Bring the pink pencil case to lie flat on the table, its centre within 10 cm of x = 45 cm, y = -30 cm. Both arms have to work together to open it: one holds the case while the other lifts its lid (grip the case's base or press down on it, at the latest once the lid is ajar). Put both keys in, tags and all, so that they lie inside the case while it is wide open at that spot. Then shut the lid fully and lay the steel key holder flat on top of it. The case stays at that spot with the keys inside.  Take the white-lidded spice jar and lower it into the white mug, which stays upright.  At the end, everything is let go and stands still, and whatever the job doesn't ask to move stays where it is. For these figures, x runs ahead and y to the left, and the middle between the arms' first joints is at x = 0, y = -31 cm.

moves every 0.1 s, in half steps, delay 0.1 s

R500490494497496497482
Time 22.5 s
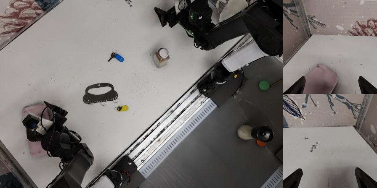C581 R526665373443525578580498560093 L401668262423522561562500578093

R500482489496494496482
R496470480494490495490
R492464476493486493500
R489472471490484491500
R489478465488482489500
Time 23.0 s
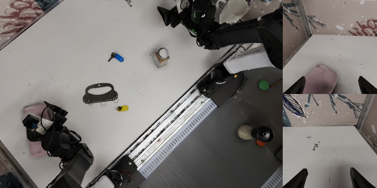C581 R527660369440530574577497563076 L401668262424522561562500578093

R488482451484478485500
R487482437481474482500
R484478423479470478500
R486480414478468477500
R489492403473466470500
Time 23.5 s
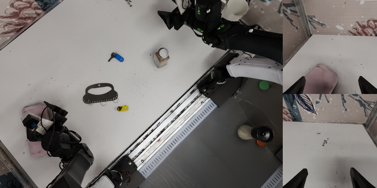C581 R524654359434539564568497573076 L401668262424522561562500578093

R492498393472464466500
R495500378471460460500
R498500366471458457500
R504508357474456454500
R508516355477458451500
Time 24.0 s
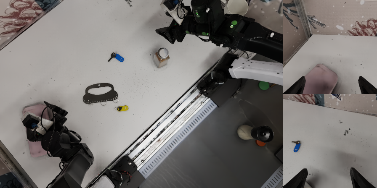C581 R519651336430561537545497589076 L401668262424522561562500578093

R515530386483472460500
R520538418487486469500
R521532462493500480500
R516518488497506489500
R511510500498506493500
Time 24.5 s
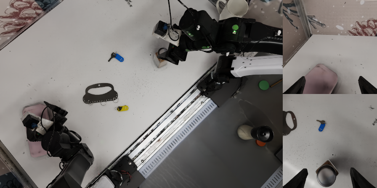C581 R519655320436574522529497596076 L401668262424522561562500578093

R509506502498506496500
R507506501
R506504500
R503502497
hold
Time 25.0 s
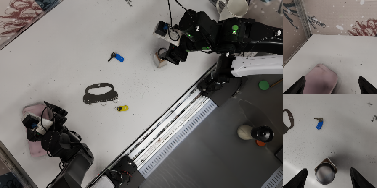C581 R520656320439575523531497595076 L401668262424522561562500578093

hold
hold
hold
R504520493500496500500
R509540484500492500500
R506552484500494500500
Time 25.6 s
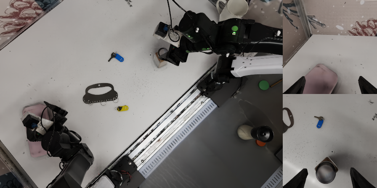C581 R523662318441578522530497595076 L401668262424522561562500578093

R498546490502494504500
R486518498502496510500
R482498502503498511500
R480484504503498511500
R483482504503498511500
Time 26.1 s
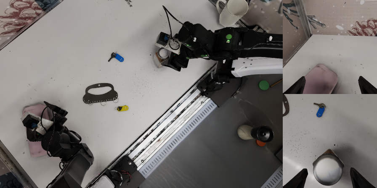C581 R523667317441578521529497596076 L401668262424522561562500578093

R485486502502498510500
R487488502502498507500
R490490502
R494494500
R497496500
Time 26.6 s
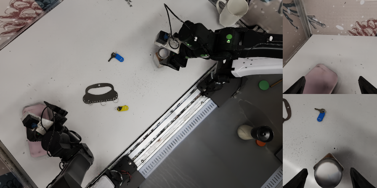C581 R522666318439576522529497596076 L401668262424522561562500578093

hold
hold
hold
R497498500500500500460
R497498500500500500460
R497498500499500501474
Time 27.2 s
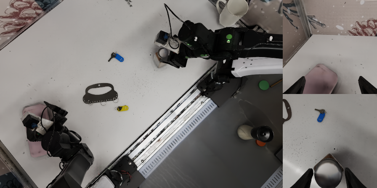C581 R522666318438576522529496596042 L401668262424522561562500578093

R500498500499500501490
R500498500500500500490
R499498499500500500490
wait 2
R500478500
R500458500
R501438501
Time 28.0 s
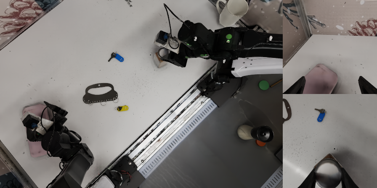C581 R522665318440577521529496596042 L401668262424522561562500578093

R502422504
R529408521502510504490
R561402537500520503490
R600404556500536500490
R622414565500546500490
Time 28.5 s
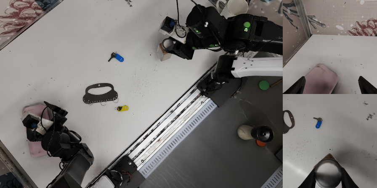C581 R528647324439574528539497592042 L401668262424522561562500578093

R637438566498552496490
R641454562495552493490
R638462559495548493490
R628462555496542496490
R618464554496536499490
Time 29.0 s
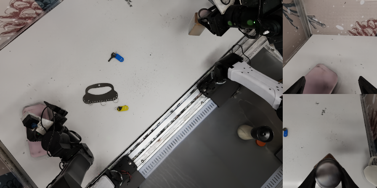C581 R560634342462574555579496561042 L401668262424522561562500578093

R609466553497530503490
R603470559499528504490
R602470563503528506490
R598476565507530504490
R595480568509532502490
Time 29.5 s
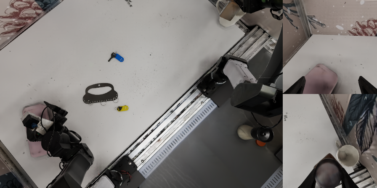C581 R590631357484579560596499528042 L401668262424522561562500578093

R576494559510528501490
R562498551513524501490
R537494534511516500490
R521496519508512500490
R509502508504506501490
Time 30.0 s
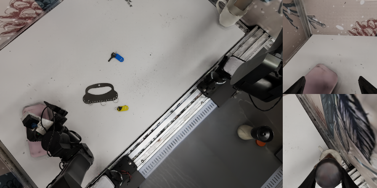C581 R599631364491576564598497517042 L401668262424522561562500578093

R504504504
R503504503
R501504501
hold
hold
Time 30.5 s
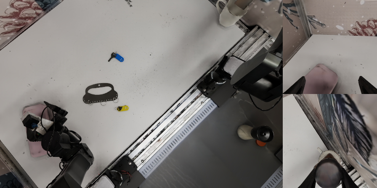C581 R599631365491576565599498516042 L401668262424522561562500578093

hold
hold
hold
hold
hold
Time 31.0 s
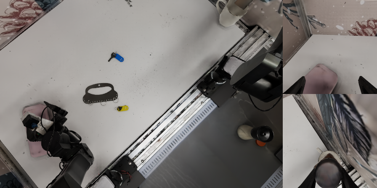C581 R599631365492575565599498515042 L401668262424522561562500578093

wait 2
R499518507
R499536516
R501560514
R502572513
R502576510
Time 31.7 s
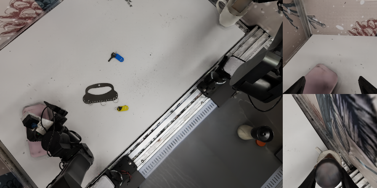C581 R600641365491577563599500514042 L401668262424522561562500578093

R502572510505500494490
R502566513507500495490
R503562511505498494490
R503548511504498496490
R502536510504498496490
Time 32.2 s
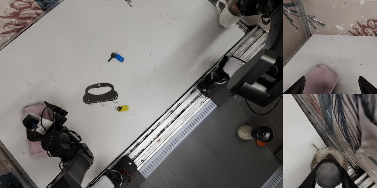C581 R599657365491576564599500514042 L401668262424522561562500578093

R502528510
R503528508
R503516508
R502506507
R500502506
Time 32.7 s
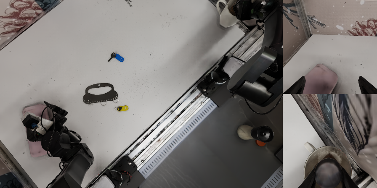C581 R600661366492575565599499514042 L401668262424522561562500578093

R499502504
R500502506500498497515
R500502506500498497515
R500502503499500499511
R496508496
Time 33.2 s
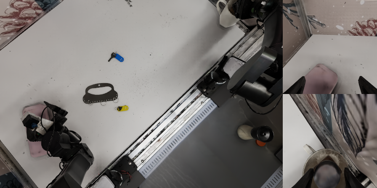C581 R600660367493574567599497515055 L401668262424522561562500578093

R497510492493500502500
R498510493493500502500
R498508493
R498506493
R498502493
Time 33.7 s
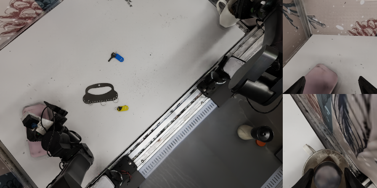C581 R600661367492575565599498515055 L401668262424522561562500578093

hold
hold
hold
R501496501
R503494503
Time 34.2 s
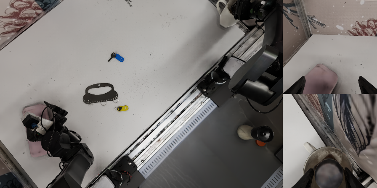C581 R600662366492576565599498515055 L401668262424522561562500578093

R502494504
R500494503
R500494503
R503496503
R500496503
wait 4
R501476501 L498502493494504495500
R501452501 L498506487488510492500
R490436499 L496506480484514488500
R476438491 L499508483480520487500
R421468477486498512460 L502514486474524484500
R378494467475498521460 L504516490474526484500
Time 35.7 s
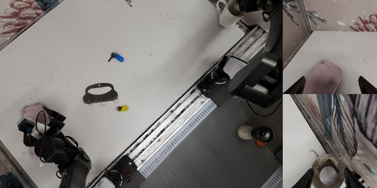C581 R596648368492573568598495517038 L400669256427531561565502576093

R350514460466500528463 L504516490472528483500
R351524458460508529484 L507518490471528481500
R360526464460514529500 L507516487471530481500
R363526469462518527500 L508514485470530483500
R364528476463520526500 L511514483470530483500
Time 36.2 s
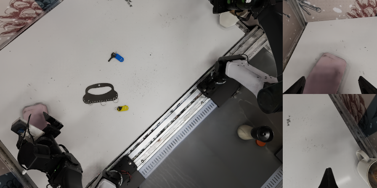C581 R558651360470582548594517530000 L399672252440549563574506567093

R360526481464520524500 L512514481470532483500
R356522488469518525500 L513512480470532483500
R351518494473518527500 L512510478468532484500
R346516497476516529500 L513512477467534483500
R340516497476514532500 L513518474465534482500
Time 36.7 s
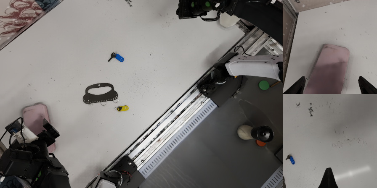C581 R528657354459587529591534525000 L398673247453565560584511554093

R336516496476510532500 L516524468461536480500
R331516495475508534500 L518524465461536480500
R327518491475504536500 L518522462458538481500
R325520486475502536500 L518522460455540481500
R332524485475502536500 L520518469467532483500
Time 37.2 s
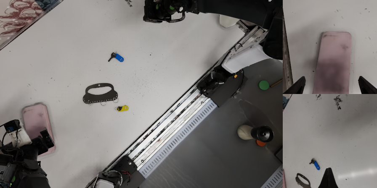C581 R496664351447583516584551518000 L397677241469582549593514534093

R341526484475500534500 L522514476478520488500
R372528489479500529500 L523510483488512489500
R399528492483500525500 L516506488493506493500
R439516496490500520500 L511502491495504493500
R464506497495500514500 L507500493497502494500
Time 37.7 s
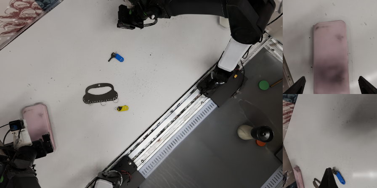C581 R477670349437577507577563511000 L400679238476586545595513527093

R479496500498500511500 L504498496
R486500498497500506500
R490504496
R493506496
R493506496
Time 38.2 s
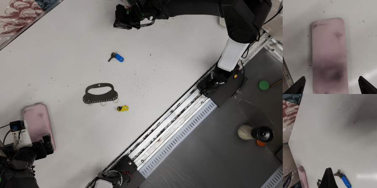C581 R475669349434575507575565511000 L400679238477587545596512526093

R494508497
R497508497
R500504500
hold
hold
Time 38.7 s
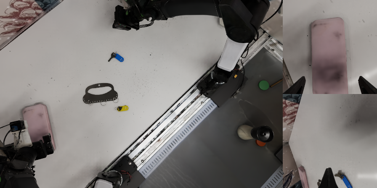C581 R474670349434575506575565510000 L400679238477586545596512527093

hold
L500518497501496501500
L500538494501494501500
L501552493500492500500
L504562490500494497500
L498556493
L493550493
L496536496
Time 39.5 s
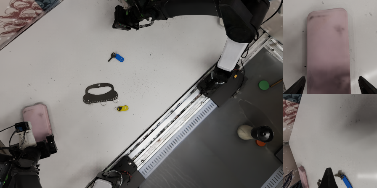C581 R474670349434575506575565510000 L399687237477587544595511529093

L500522497
L503512500
L507510498
L510512498
L511512497
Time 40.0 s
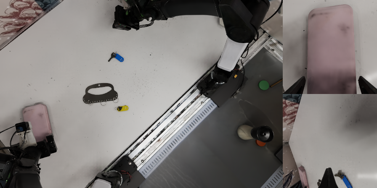C581 R474670349434575506575565510000 L398689237475586545595512529093

L510510498
L506506500
hold
hold
hold
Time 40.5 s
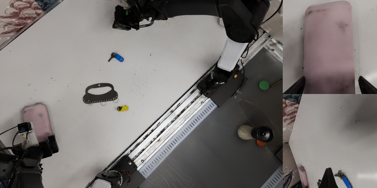C581 R474670349434575506575565510000 L399690237475586544595512529093

hold
L494502497
L486502495499502499500
L478504494499506499500
L471504493499506499500
L477510495499506499500
L484508499500508500500
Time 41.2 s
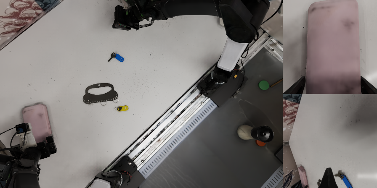C581 R475670349434575506575565510000 L397693235477587543595510529093

L483504504500508503500
L482504505502508504500
L482506505504508498500
L482508505504506493500
L485512502508506480500
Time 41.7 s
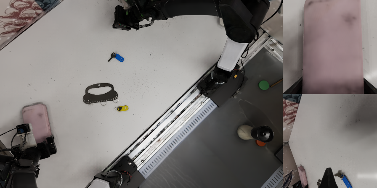C581 R475670349434575506575565510000 L396694236479587546596508528093

L490516499507506469500
L497514497506504473500
L503508497502504483500
L508504497498506493487
L508504497497506494487
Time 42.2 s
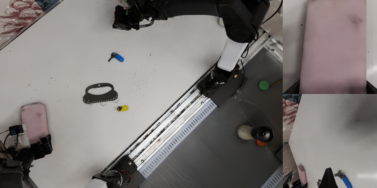C581 R475670349434575506575565510000 L394695236489586549596496528091

L507504498498506496489
L506504497498506496490
L506504497498504496490
L506504497
L507504498
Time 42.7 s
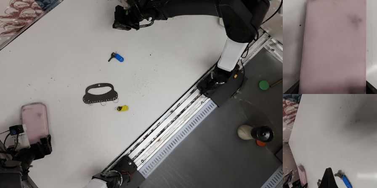C581 R475670349434575506575565510000 L394695236490586549597496526091

L507504498
L507504498
L506504500
L504504498
L504504498
L504502498
L504502498
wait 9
L500476500
L500450500
L503422506
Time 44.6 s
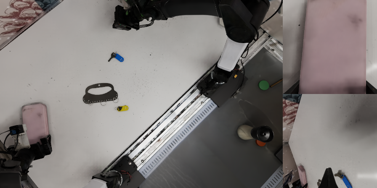C581 R475670349434575506575565510000 L396695236493587549596493526091

L499398513
L511402562503502511490
L523412608506504517490
L545438647508506515490
L551454655509502514490
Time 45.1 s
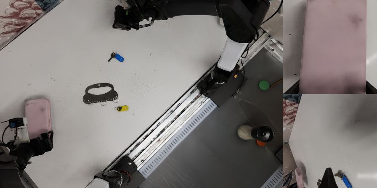C581 R475670349434575506575565510000 L406685247500589545597489521091

L545466652511496515490
L538470654514494518490
L533470660515492519490
L531474667516492518490
L527474674519492518490
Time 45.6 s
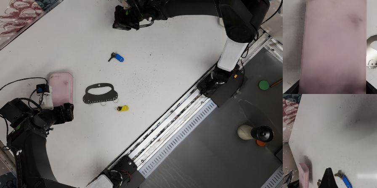C581 R475670349434575506575565510000 L426688274505592539598489515091

L525466686523492519490
L527464690526492519490
L531466694528494517490
L531470683529494516490
L532476670528494514490
